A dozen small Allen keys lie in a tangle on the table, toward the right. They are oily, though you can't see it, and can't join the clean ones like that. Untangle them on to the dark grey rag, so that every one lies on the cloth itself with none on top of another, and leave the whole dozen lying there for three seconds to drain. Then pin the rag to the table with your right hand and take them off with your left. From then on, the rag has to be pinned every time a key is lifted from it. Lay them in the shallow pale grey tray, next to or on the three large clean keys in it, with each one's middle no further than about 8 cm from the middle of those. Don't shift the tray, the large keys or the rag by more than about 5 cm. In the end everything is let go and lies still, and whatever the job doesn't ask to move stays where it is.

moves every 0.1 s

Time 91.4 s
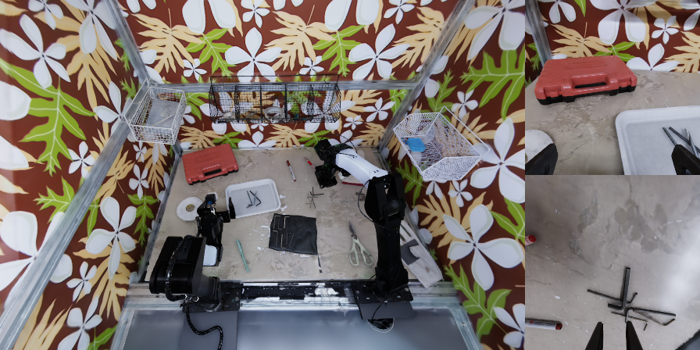C552 R567707391498600508521509403016 L451692368495518598600497506094

hold
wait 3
R501513498497502499500
R503523495494504498500
R503530493492505497500
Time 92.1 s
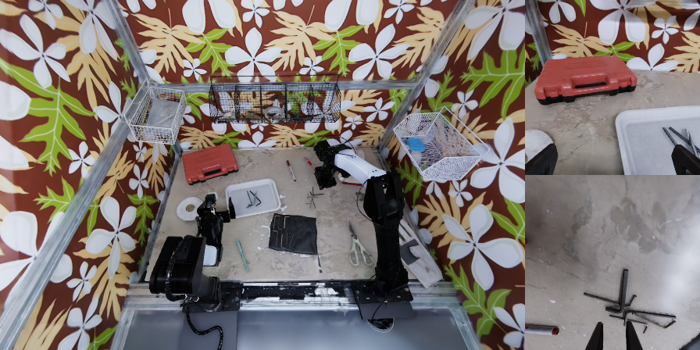C552 R567710390498600505519505402016 L451692368495518598600497506094

R504527493492505497500
R503522495494504498500
R502516497496502498500
R502513498497501499500
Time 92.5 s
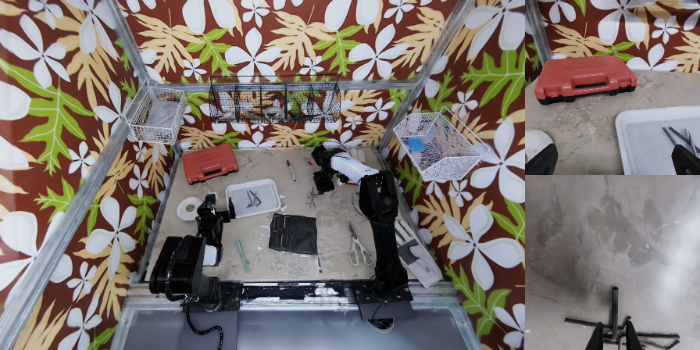C552 R567718389500600498516498401016 L451692368495518598600497506094

R502511499
R501510499
R501511500499500499500
R501513500
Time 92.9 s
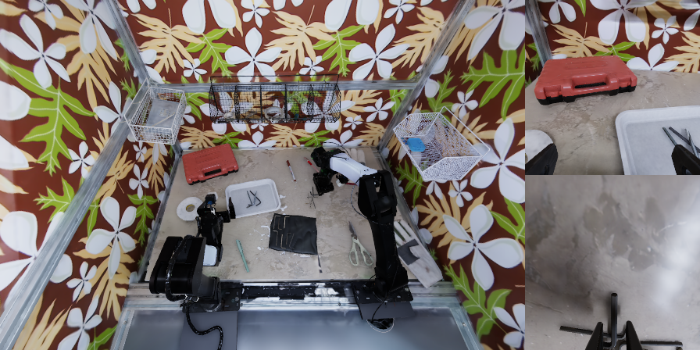C552 R567720389501600497516497401016 L451692368495518598600497506094

R502514499498500499500
R502511499
R502507499
R501504500
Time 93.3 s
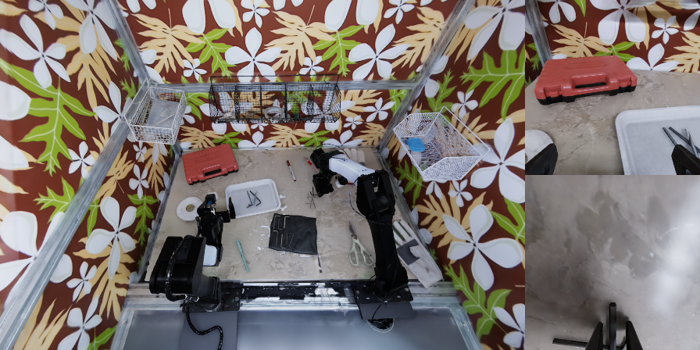C552 R567722388501600496516496401016 L451692368495518598600497506094

R501504500
R501504500
R501504500
R502504499
R502503499
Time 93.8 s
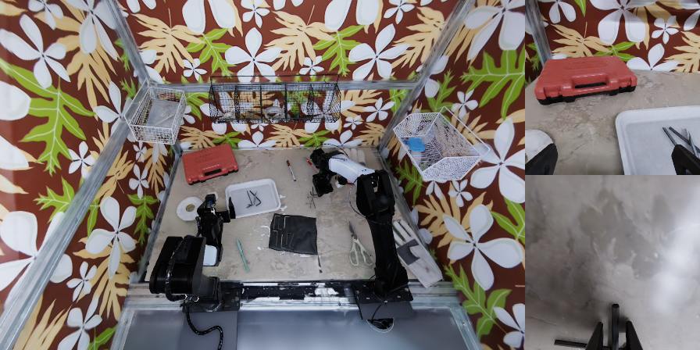C552 R567722389501600496516496401016 L451692368495518598600497506094

R502502498
R502502498
R502502498
R502502498
R502502498
R502502498
R502502498499500499484
R502502498499501499484
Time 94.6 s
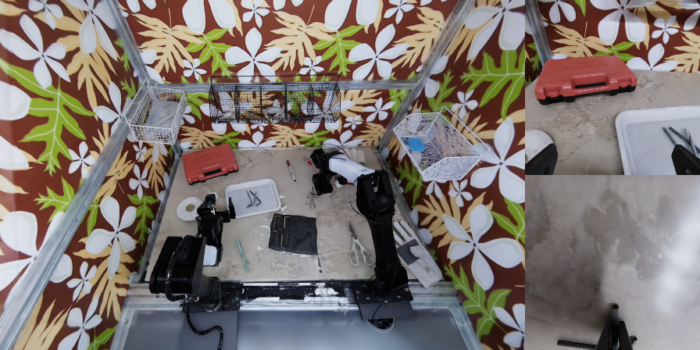C552 R567722389501600497516497401004 L451692368495518598600497506094

R502502496
R502501496
R502502496
R502502496
R502501496
R502501496
R502501496
R502501496
R502501496
R502501496
R502501496
R501496497499500499496
R501490497500500499496
R501479497502500500496
R501467498504499501496
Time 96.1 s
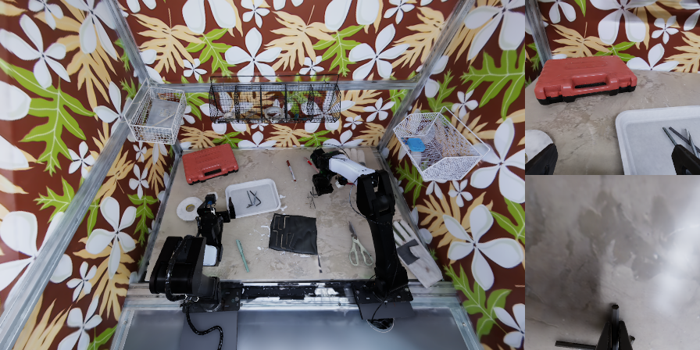C552 R568722388501600496515495401004 L451692368495518598600497506094

R496460497506496502496
R491452499510493503496
R478455495512484504496
R469461489511475504496
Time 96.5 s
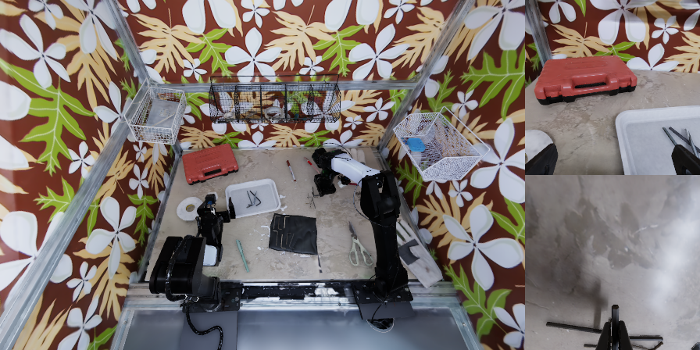C552 R567717384502600495520495402004 L451692368495518598600497506094

R455470480510464504496
R448476476510457504496
R445477471511452505496
R443474471512449507496
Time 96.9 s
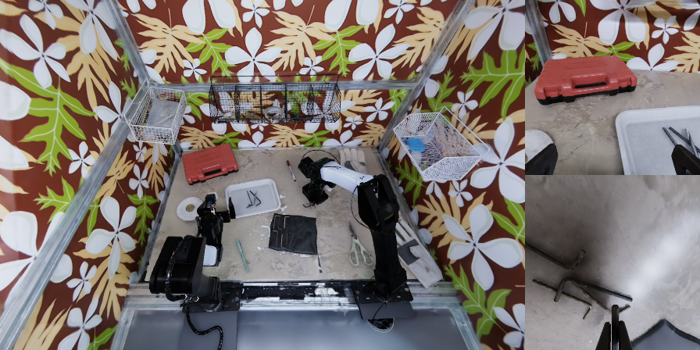C552 R554717370504600494558493418004 L451692368495518598600497506094

R443473471512448508496
R444473471511448508496
R449475473510452508496
R453476474509455508496
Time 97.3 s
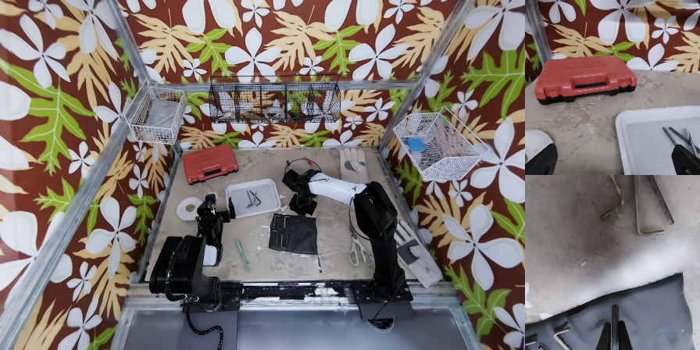C552 R540716357504600497589495456004 L451692368495518598600497506094

R462481482508464508496
R467484488507470508496
R475487498507480508496
R480488504506487508496
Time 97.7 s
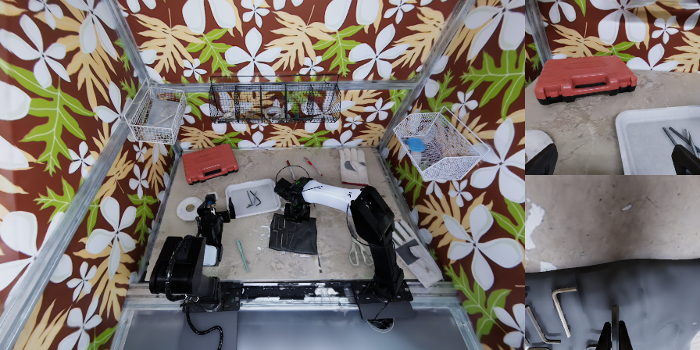C552 R534717350505600497598495481004 L451692368495518598600497506094

R483487508506493507496
R484485509506495507496
R484485509506496507496
R484485509506496507496
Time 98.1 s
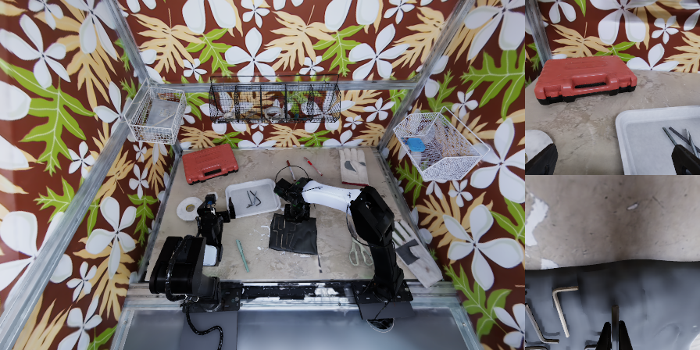C552 R534717350505600497598495483004 L451692368495518598600497506094

R484485509506497507496
R483485509506497508496
R484485508506497507496
R486485507505498506496
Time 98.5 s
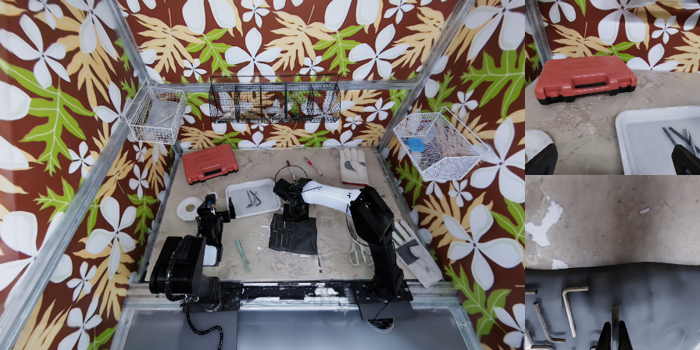C552 R532717351502600499599498485004 L451692368495518598600497506094

R490486506504499505496
R494489504503500504496
R498494502
hold
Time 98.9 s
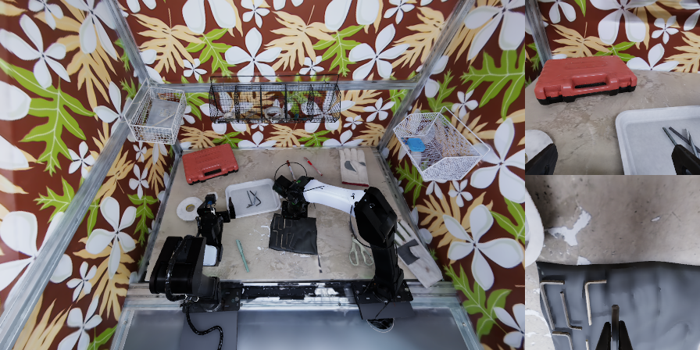C552 R530713352498600503599502486004 L451692368495518598600497506094

R502502499
R502503499
R502503499
R502503499
R502503499
R502503499
R502503499
R501503498
R501503498
R501503498
R501503499
R501502499
R501502499
R501502499
R501508499498500498496
R501513499498500498496
R502518499497500497496
R502522499497500496496
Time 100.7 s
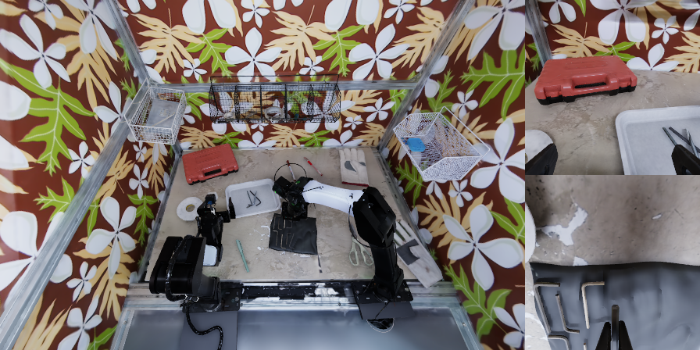C552 R530715352499600501599501486004 L451692368495518598600497506094

R501521499497500496496
R501518499498500497496
R500512500499500498514
R500508501499500499509
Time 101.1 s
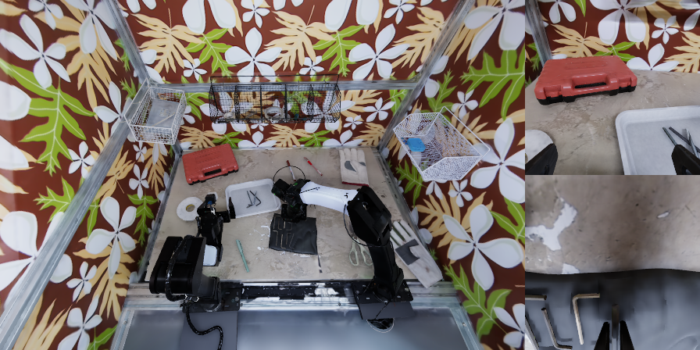C552 R530719352501600500599499486010 L451692368495518598600497506094

R501506501499500499506
R501506501
R500506500
R500506500
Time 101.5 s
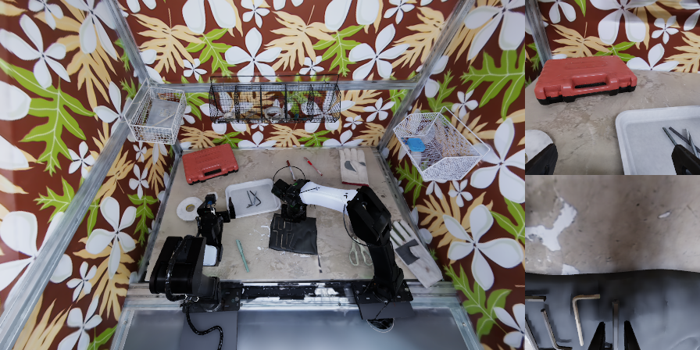C552 R530719352501600499599498486013 L451692368495518598600497506094

R500505500
R499497501501500500500
R498489502502500502500
R498477502503500504500
R498466503505500506500
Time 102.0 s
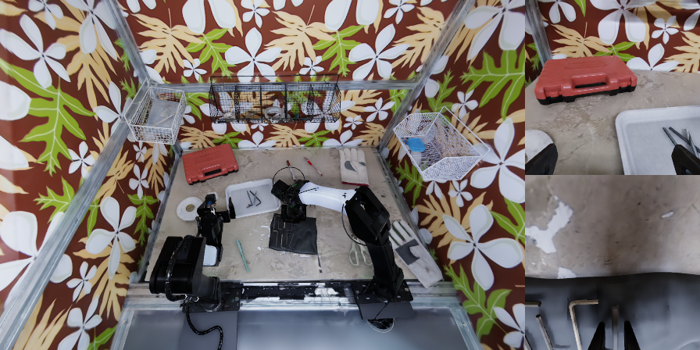C552 R530720352502600499599498486013 L451692368495518598600497506094

R499458505507500507500
R501452508508500508500
R509462517506499505500
R517474527505499502500
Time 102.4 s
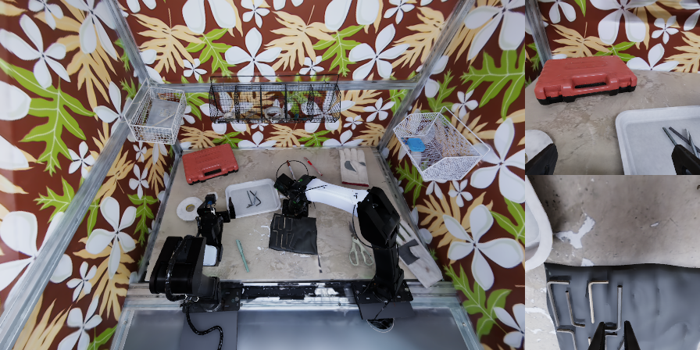C552 R531711355496600505599505486013 L451692368495518598600497506094

R526483539504498500500
R530486547504497499500
R534490552503495498500
R537495554502494497500
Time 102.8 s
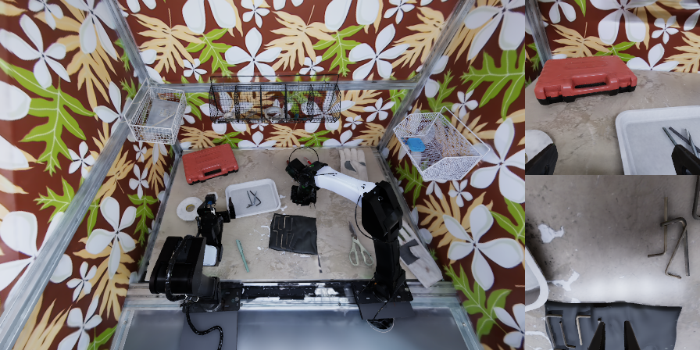C552 R540708370495600508599506484013 L451692368495518598600497506094

R540498552501493497500
R541498549501493497500
R537496542501493497500
R533495536501493498500
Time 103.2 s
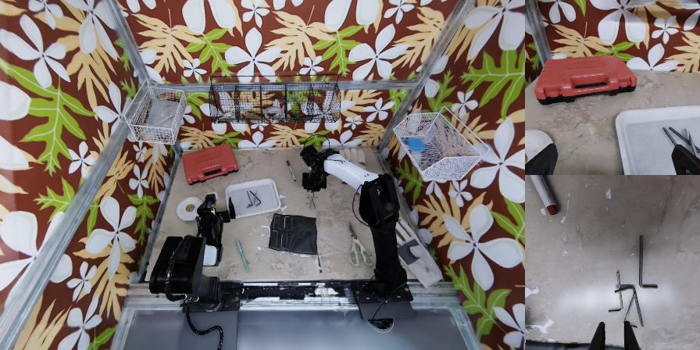C552 R554708387497600509599505486013 L451692368495518598600497506094

R524496525500493498500
R518496517500494499500
R509497508499495499500
R504497502499497499500
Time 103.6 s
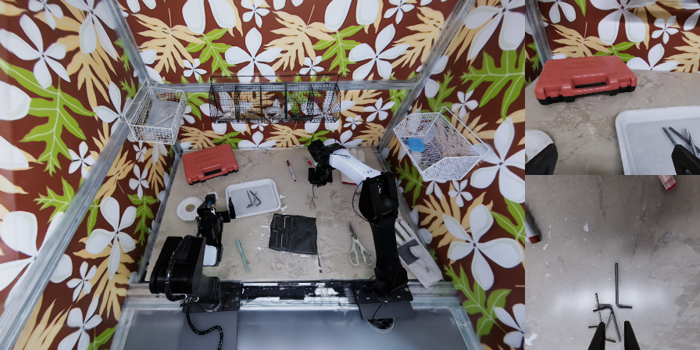C552 R561708392498600509599503489013 L451692368495518598600497506094

R500496500
R500496500
R500496501
R499496501
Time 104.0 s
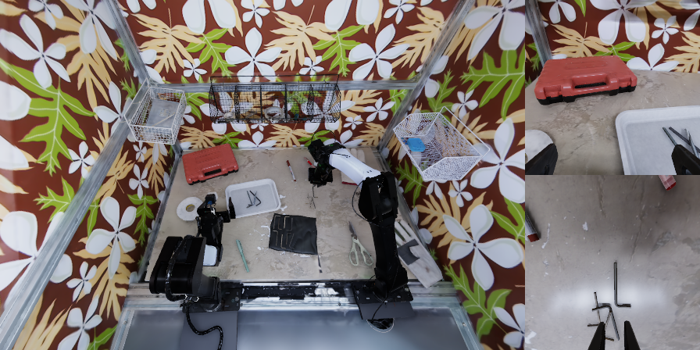C552 R561708392498600508599503490013 L451692368495518598600497506094

R499497501
hold
hold
hold
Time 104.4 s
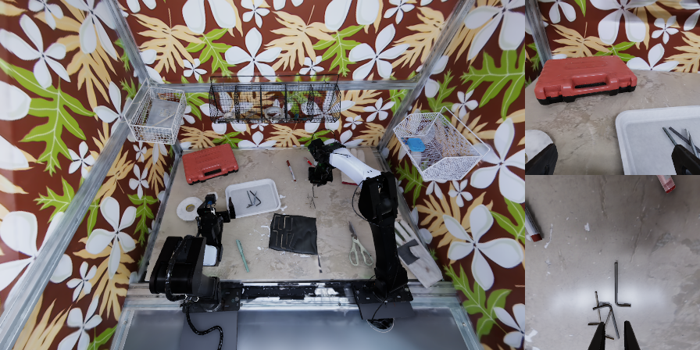C552 R561707392498600508600503491013 L451692368495518598600497506094

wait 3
R499512499498499499500
R499523497496499498500
R498529496494499498500
R498526496495499498500
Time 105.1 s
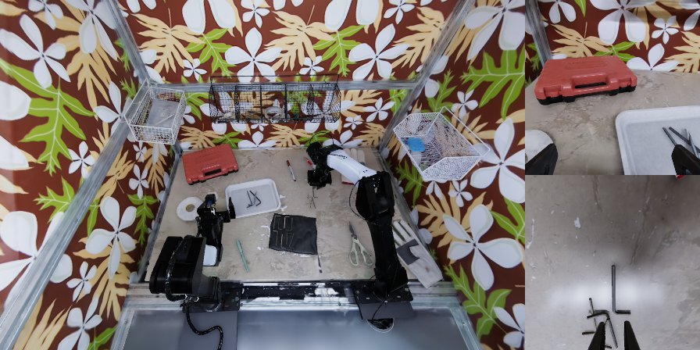C552 R561714391500600503600500491013 L451692368495518598600497506094

R497520498497499499500
R497514499499499499500
R496512500
R497513500499499500500
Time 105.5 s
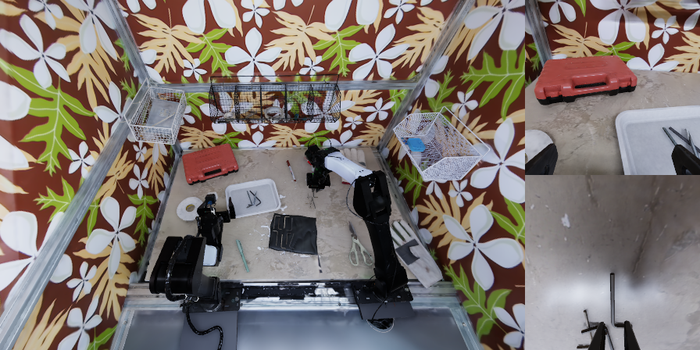C552 R561718391501600501600499491013 L451692368495518598600497506094

R498514499
R498514498498499499500
R498513498
R498512498498500499500
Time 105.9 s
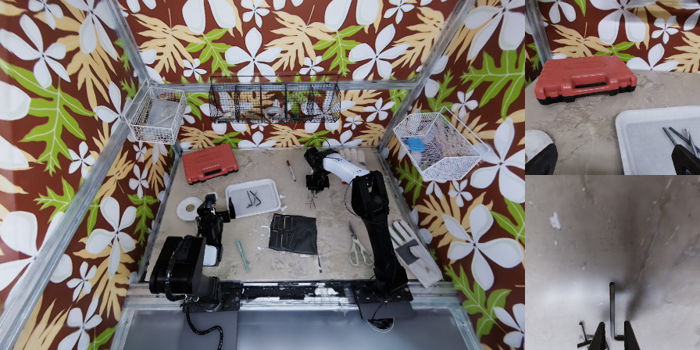C552 R561721391501600499600498492013 L451692368495518598600497506094

R498508499
R498506499
R498502500
R498502500
R498502500
R498502500
R498502500
R498502499
R498502499
R499502499
R499502499
R499502499
R500502499
R500502499
R500502499
R500502499
R500502499
R500502499
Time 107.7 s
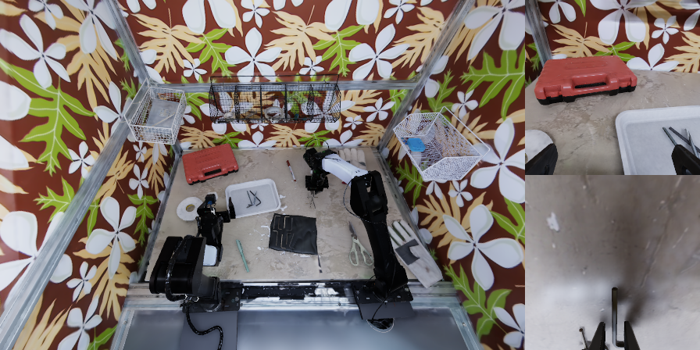C552 R561722391502600498600498492013 L451692368495518598600497506094

R500502499500500500487
R500502499500500500487
R502502498
R504502498
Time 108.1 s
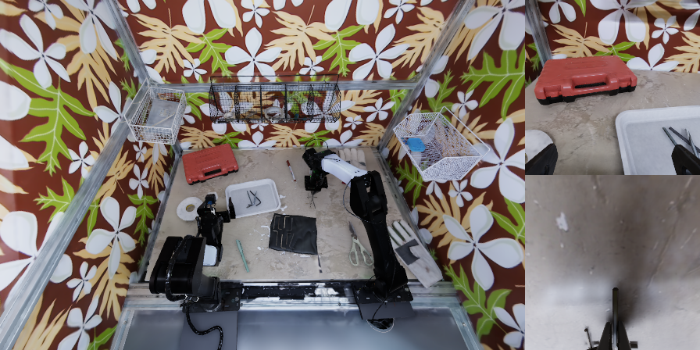C552 R560722391501600499600499492003 L451692368495518598600497506094

R504502498
R504502498
R504502498
R504502498
R504502498
R504502498
R504502498
R504502498
R504502498
R503496499500500500498
R503490499501500500498
R503479500503500501498
R503468500505500502498
R499460495506500503498
R495452492508501504498
R484453479509501505498
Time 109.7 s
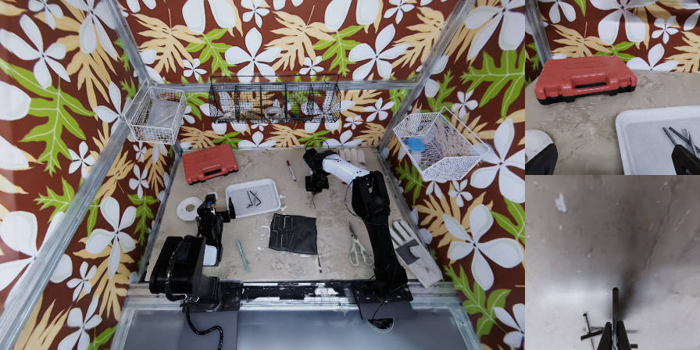C552 R559720388501600499600499492003 L451692368495518598600497506094

R475458467508501505498
R468468451507502505498
R464474444506503506498
R464476437506505507498
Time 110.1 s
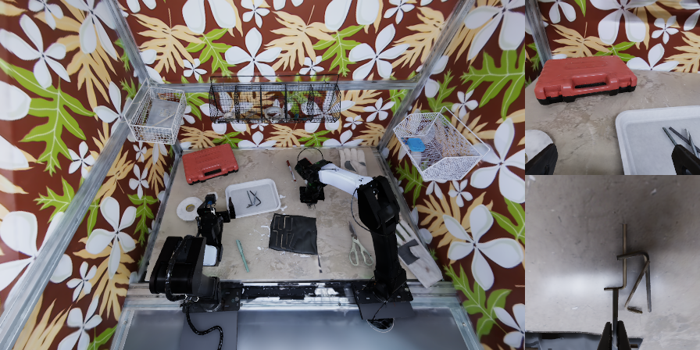C552 R550716369501600499600499494003 L451692368495518598600497506094

R464475436507506508498
R466474436507507508498
R469475437506508508498
R474478443505508508498
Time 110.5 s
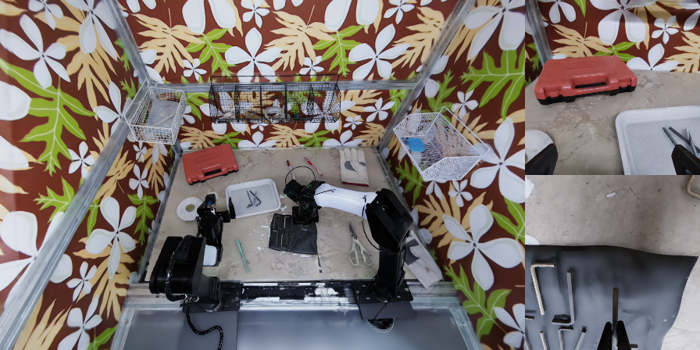C552 R539714344500600500600500494003 L451692368495518598600497506094

R480481448504509507498
R486487461503508505498
R489491471503508504498
R494494486502507503498
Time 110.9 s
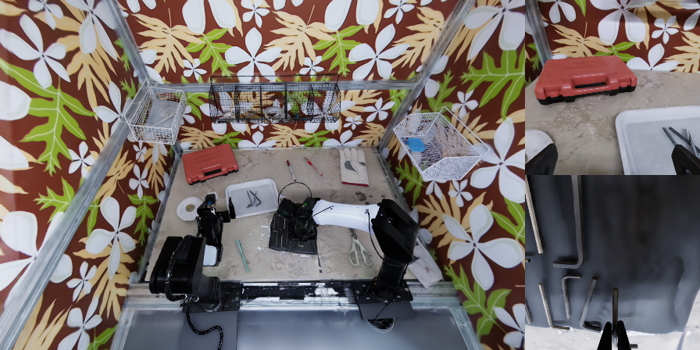C552 R534715330500600500600500491003 L451692368495518598600497506094

R497494496502506502498
R498490503503504503498
R499490504503502503498
R499490504503501503498
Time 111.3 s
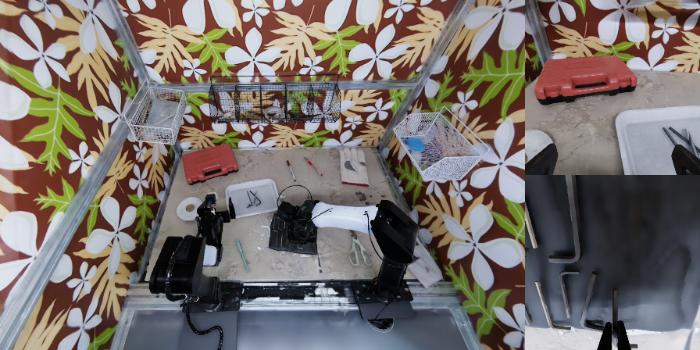C552 R534716328499600500599501487003 L451692368495518598600497506094

R500489504503501502498
R500489503503501502498
R500489503503501502498
R500489504503500502498
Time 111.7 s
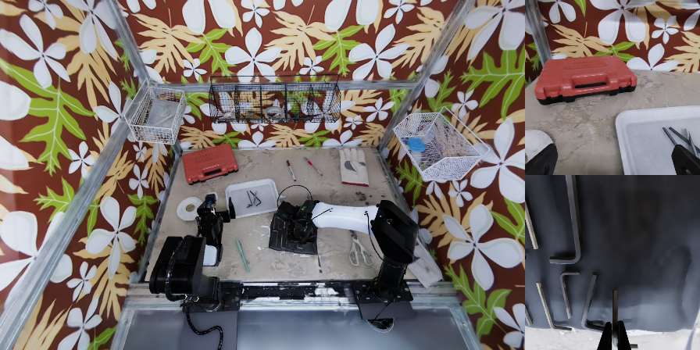C552 R534716329499600500599501486003 L451692368495518598600497506094

R500490503502500502498
R500492503
R500496502
R501499501
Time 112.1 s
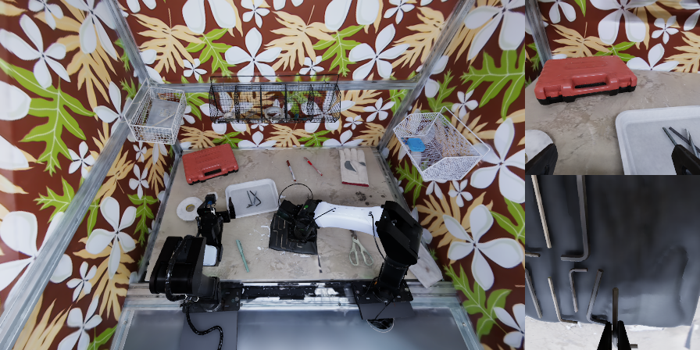C552 R533714329497600502599503486003 L451692368495518598600497506094

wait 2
R501504500499500499498
R502509500499500497498
R502514499498500496498
R502520499497500495498
R502522499497500495498
R501521499497500496498
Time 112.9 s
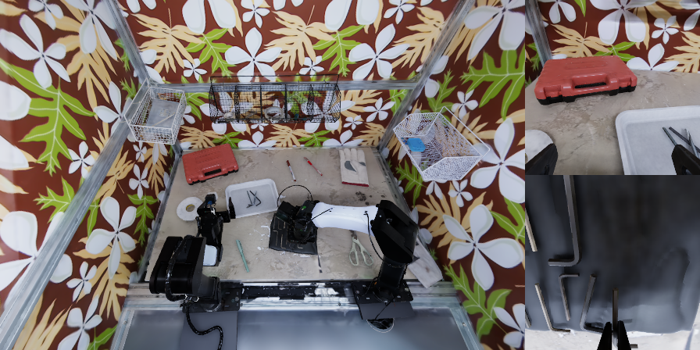C552 R534717329500600501599500486003 L451692368495518598600497506094

R500515500498500497514
R499511500499500498511
R499510500499500498508
R499510500
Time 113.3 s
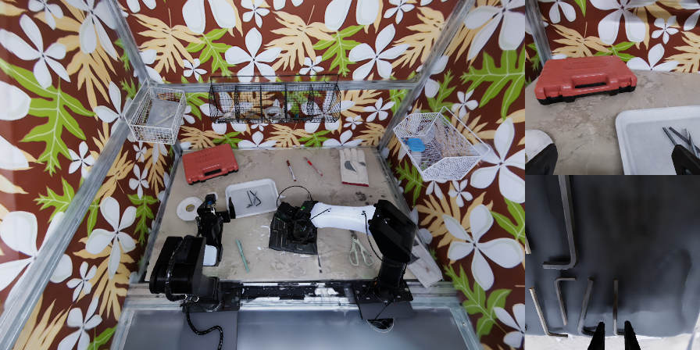C552 R534717329501600500599499486013 L451692368495518598600497506094

R499510501
R499510501
R499502501500500500500
R498492501501500502500
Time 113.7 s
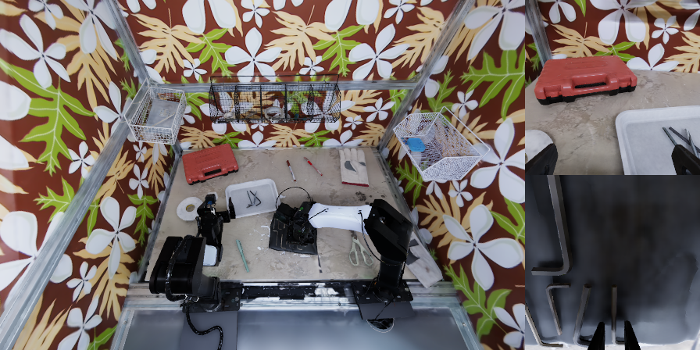C552 R534720329503600499599497486013 L451692368495518598600497506094

R497478502503500505500
R497467502504500508500
R498459507506501510500
R501458512506501510500
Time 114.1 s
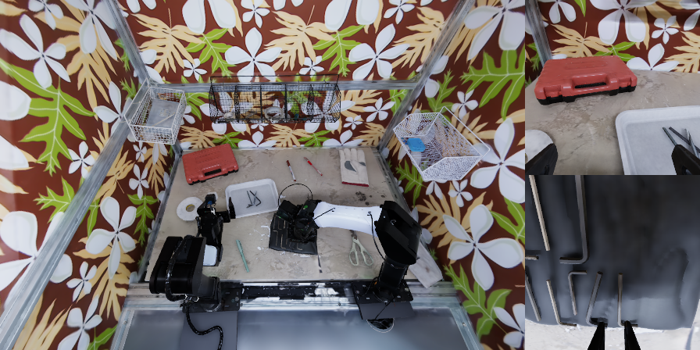C552 R533713330496600504599504486013 L451692368495518598600497506094

R507471523504502506500
R511482533503503502500
R515489544502504500500
R517493549502504499500
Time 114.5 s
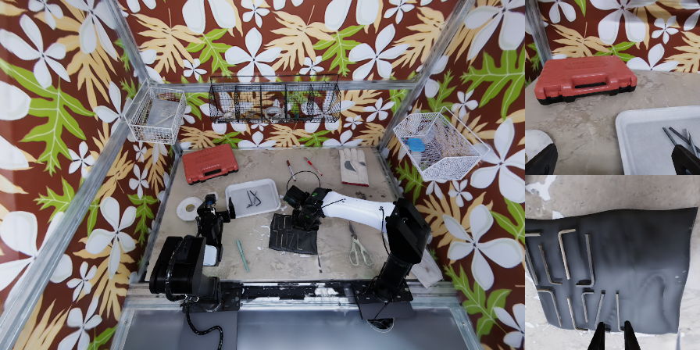C552 R537707342493599508597509479013 L451692368495518598600497506094

R522498554501504498500
R525500555500504497500
R526499554500503498500
R525499552500502499500
